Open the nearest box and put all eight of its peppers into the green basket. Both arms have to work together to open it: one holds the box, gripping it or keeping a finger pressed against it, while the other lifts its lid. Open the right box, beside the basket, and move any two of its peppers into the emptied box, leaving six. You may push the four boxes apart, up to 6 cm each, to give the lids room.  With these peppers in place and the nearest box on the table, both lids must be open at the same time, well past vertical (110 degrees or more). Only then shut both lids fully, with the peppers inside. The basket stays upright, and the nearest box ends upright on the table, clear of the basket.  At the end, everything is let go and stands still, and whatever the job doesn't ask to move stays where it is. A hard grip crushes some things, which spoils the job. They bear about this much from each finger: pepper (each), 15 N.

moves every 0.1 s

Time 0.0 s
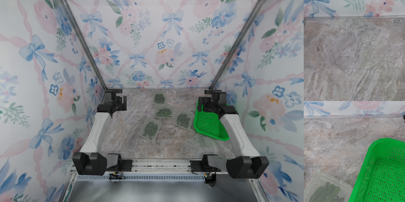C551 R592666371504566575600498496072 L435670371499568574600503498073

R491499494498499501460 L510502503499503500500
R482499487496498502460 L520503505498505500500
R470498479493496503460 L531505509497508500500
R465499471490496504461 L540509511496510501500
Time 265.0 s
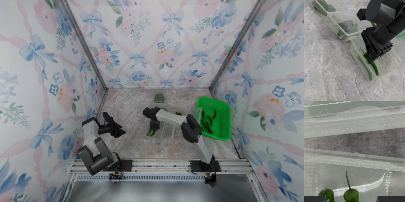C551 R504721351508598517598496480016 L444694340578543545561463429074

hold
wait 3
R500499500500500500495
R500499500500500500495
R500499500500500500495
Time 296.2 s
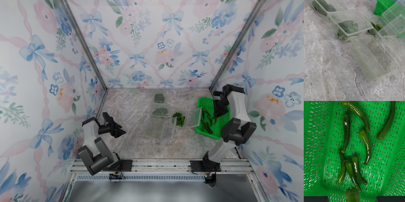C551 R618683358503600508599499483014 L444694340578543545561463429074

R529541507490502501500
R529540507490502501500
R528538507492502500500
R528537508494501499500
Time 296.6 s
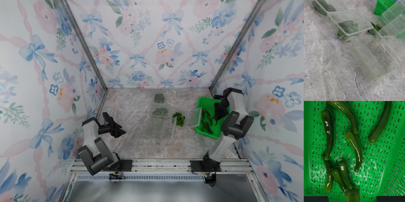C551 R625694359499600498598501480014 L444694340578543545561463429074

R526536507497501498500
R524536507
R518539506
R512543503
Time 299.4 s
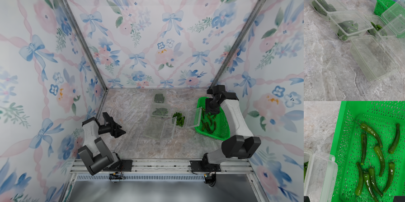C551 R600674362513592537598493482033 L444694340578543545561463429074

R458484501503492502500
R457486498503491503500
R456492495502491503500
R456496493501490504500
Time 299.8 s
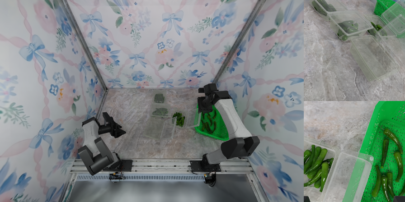C551 R588671363507591541600495493033 L444694340578543545561463429074

R457502491498492503500
R458507489495493502500
R460515487493495501500
R463522486491496500500
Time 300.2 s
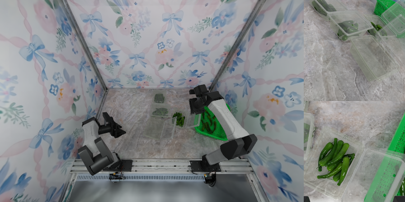C551 R571672360500592539600497507033 L444694340578543545561463429074

R476520489492499500500
R482522489492500499500
R485520491493500499500
R484520491493500499500
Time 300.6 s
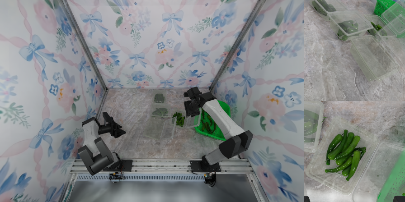C551 R565677357499594533599498510033 L444694340578543545561463429074

R484519492494499499500
R486517493495500499500
R489514495496500499500
R490513497
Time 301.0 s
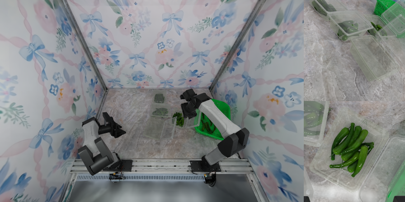C551 R561681355499596529599497512033 L444694340578543545561463429074

R491512497497500500500
R491513497
R491513497497500500500
R491512498
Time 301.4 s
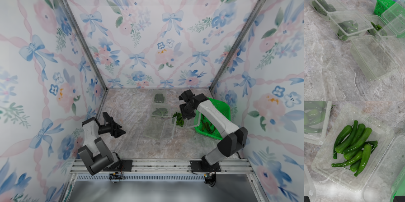C551 R559683355499596528599497513033 L444694340578543545561463429074

R493510499
R494508499
R495507499
R496507499
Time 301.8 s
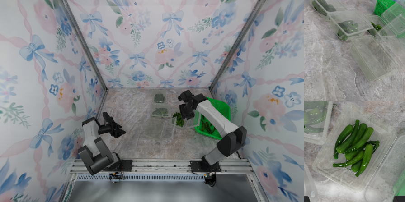C551 R558683355499596527599497514033 L444694340578543545561463429074

R496507499
R496507499
R497506499
R498504499
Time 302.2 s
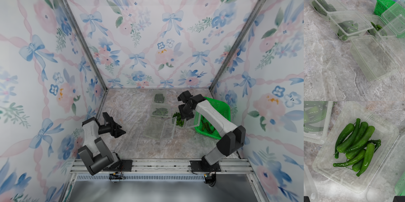C551 R558685354499597526599497513033 L444694340578543545561463429074

hold
hold
hold
hold
R500500507498506499495
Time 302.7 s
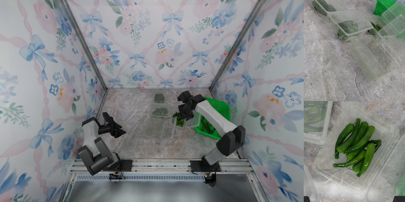C551 R558685355499597526599497512033 L444694340578543545561463429074

R499500514497513498495
R499499521496519498495
R501497523496523497496
R504496520497525497500
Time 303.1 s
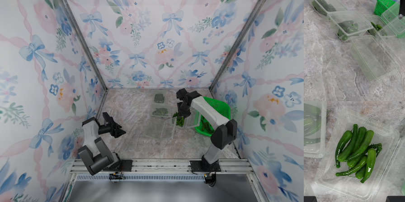C551 R555687361503598522600497497021 L444694340578543545561463429074

R507497517498527496500
R508500514498527495506
R508501513498527495500
R507506516498527495500
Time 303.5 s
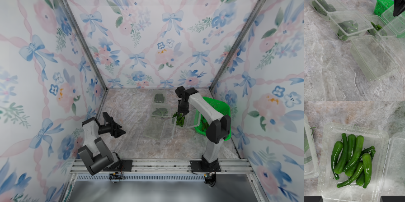C551 R556689367511598518596494473020 L444694340578543545561463429074

R506509518498527495500
R505516520498528494500
R503519520498527494500
R504513514499520495500
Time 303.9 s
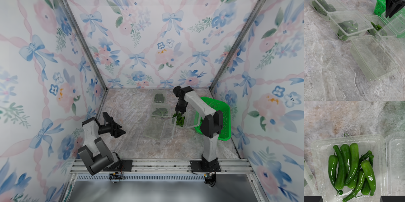C551 R556695372519598511587489451020 L444694340578543545561463429074

R506513511500515496500
R508510509501511497500
R508511510501509497500
R508512509501507498500
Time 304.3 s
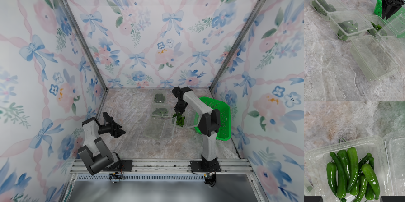C551 R556699374522597509581487443020 L444694340578543545561463429074

R508514508500505498500
R508512506500503498500
R508511506
R508512505
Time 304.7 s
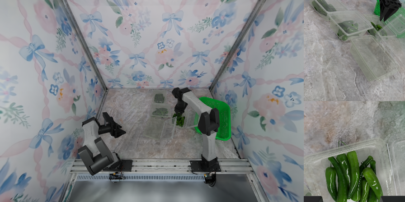C551 R557702375522597508580487441020 L444694340578543545561463429074

R508512504
R509512505
R508509505
R508505505
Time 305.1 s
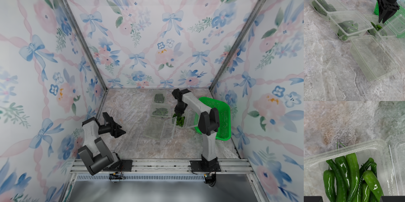C551 R558705375522597508579486441020 L444694340578543545561463429074

R507503504
R507503503
R507503503
R508502502
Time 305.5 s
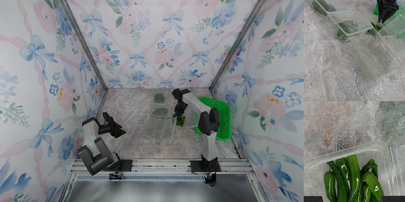C551 R558705376523597508579487440020 L444694340578543545561463429074

R507502502
R504501501
hold
hold
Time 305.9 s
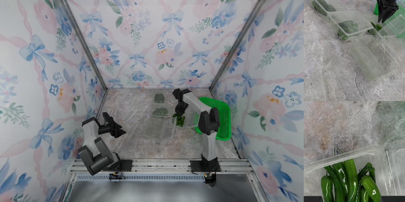C551 R560706376524597508578486439020 L444694340578543545561463429074

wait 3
R501508501
R503516502
R503516501
R504517503
R503514506
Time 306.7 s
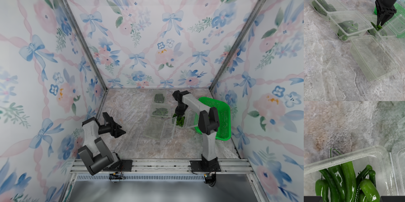C551 R560711375525597506579484440020 L444694340578543545561463429074

R502510506
R502510505
R502510504
R502510504
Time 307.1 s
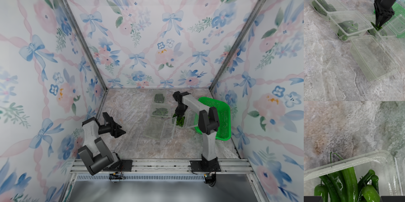C551 R561713376524597507579485440020 L444694340578543545561463429074

R503511504
R503511504
R503510503
R502508503
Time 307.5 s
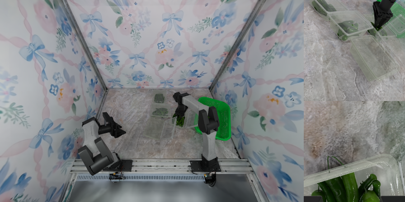C551 R562716376524597507579485440020 L444694340578543545561463429074

R501505503
R501503502
R501502502
R501502501
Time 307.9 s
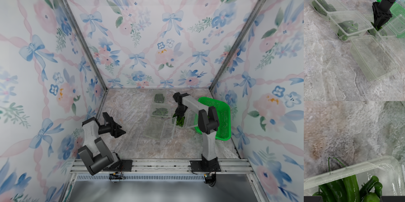C551 R562717377524597508579485440020 L444694340578543545561463429074

R501501501
hold
hold
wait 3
R500501499500500500495
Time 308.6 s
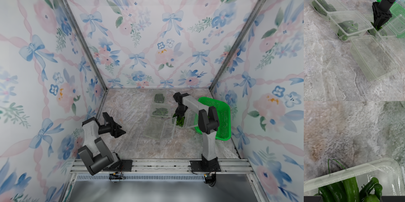C551 R562717377524597508579485440020 L444694340578543545561463429074

R500501499500500500495
R500500500500500500495
hold
hold
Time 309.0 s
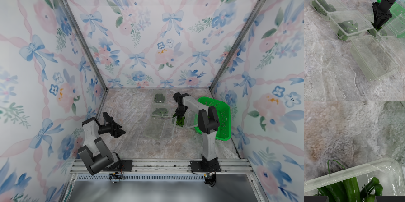C551 R562718377524597508579485440014 L444694340578543545561463429074

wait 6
R500499500500500500495
R500499500500500500495
R500499500500500500495
hold
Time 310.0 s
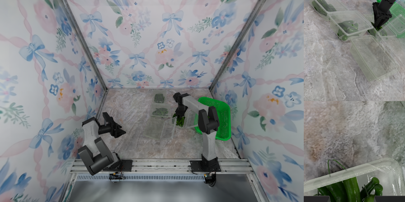C551 R562718377524597508579485440012 L444694340578543545561463429074

hold
hold
R500499500500500500508
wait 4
R499493501
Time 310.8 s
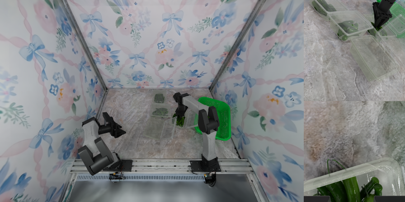C551 R562718377524597508579485440012 L444694340578543545561463429074

R498485501
R498478502
R498475501
R498471499
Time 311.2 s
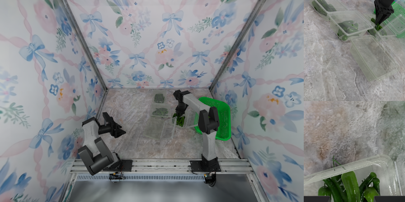C551 R561710379524597509579487440012 L444694340578543545561463429074

R498468497
R498469496
R499473494
R500486492496500499500
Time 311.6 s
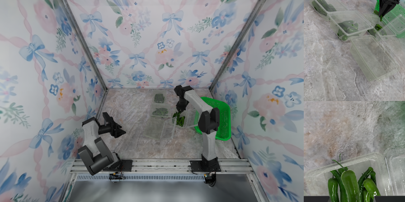C551 R561699381523597512579489439012 L444694340578543545561463429074

R501497491496500499500
R501504492496500499500
R500505494497500499500
R499505495
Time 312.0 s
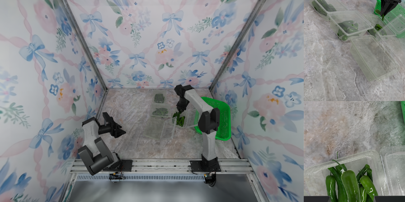C551 R561698379523597510579487440012 L444694340578543545561463429074

R499505496
R500505497
R500504497
R500503498
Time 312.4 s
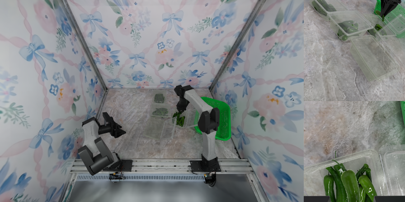C551 R561699379524597508579486440012 L444694340578543545561463429074

hold
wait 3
R489497500503499502500
R479493499506499503500
R467488499510498505500
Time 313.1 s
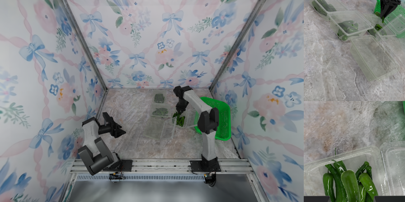C551 R559701377524597508579485441012 L444694340578543545561463429074

R458481501514497507500
R454475501518497509500
R454470501520498511500
R456472498517500510500
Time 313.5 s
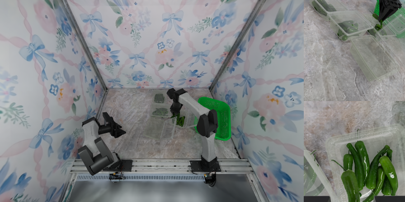C551 R546699374519597518583494444012 L444694340578543545561463429074

R457475496513502509500
R458482492510503507500
R460485488508504506500
R461488486508504506500
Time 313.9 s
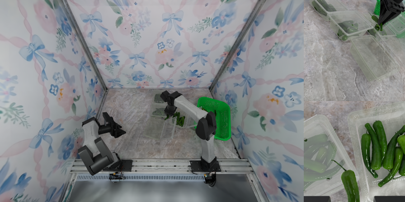C551 R534697370515596522583499445012 L444694340578543545561463429074

R463490484507505506500
R466495483506505504500
R468497482504504502500
R469501481503503500500
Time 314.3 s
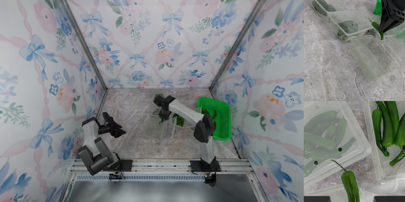C551 R522698361514596524583502444012 L444694340578543545561463429074

R470507480501503498500
R471513480500502497500
R472516481499502496500
R476517483499502497500
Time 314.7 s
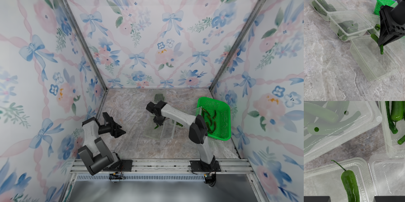C551 R512705353518596521583496445012 L444694340578543545561463429074

R478517486500502498500
R484520491
R488523496502502501500
R492527501503502501500
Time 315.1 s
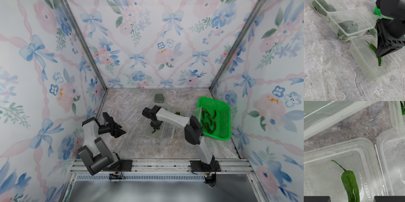C551 R509712348521596519583492444012 L444694340578543545561463429074

R494530505503502502500
R492520507504501503514
R491509508504501503508
R490499509504501504500
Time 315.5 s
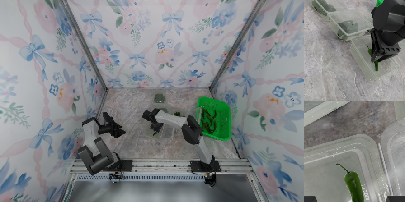C551 R509719348523596518582491444021 L444694340578543545561463429074

R491496508504501503495
R492496507504500503500
R492496507504500503500
R493496506503500503500
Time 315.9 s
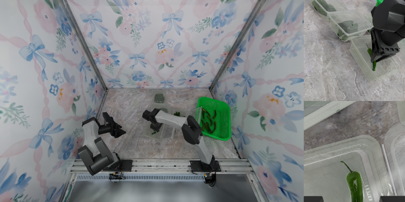C551 R509719349522596520582493443019 L444694340578543545561463429074

R494496504502500502500
R496497503502500501505
R497498501501500501505
hold
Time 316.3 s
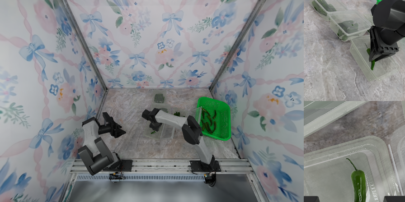C551 R507718350520596522582496443023 L444694340578543545561463429074

hold
R502501499
R502501499
R502490499
R502479499
R504466497
R507458494
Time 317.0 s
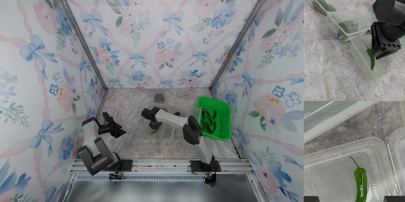C551 R506714350519596522582497443023 L444694340578543545561463429074

R514455488500500500510
R520452483501499501510
R523448481504498504506
R525448479506498506500
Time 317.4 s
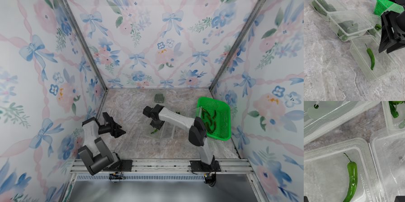C551 R510702347517596524582500443034 L444694340578543545561463429074

R527454479506497505500
R525458480505497505500
R525462482505497504500
R527464481505497504500
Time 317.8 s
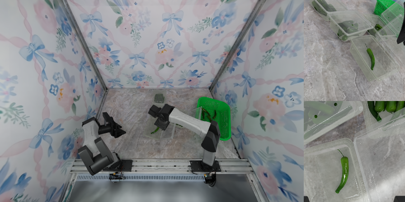C551 R516689342510595531583509445034 L444694340578543545561463429074

R531465482506497504500
R534466483506496504500
R538468488504493502500
R541472492501490499500
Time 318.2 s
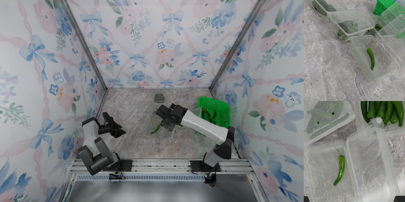C551 R523678337502593537584518449034 L444694340578543545561463429074

R544479498497485495500
R548486501493482492500
R548491502491479490500
R545491503491477491500
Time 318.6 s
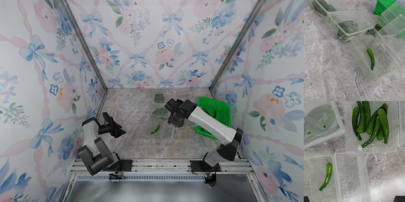C551 R536675341505594533591510459034 L444694340578543545561463429074

R543492505491474492500
R542495507490473492500
R539501510491472493500
R535507511492473494500
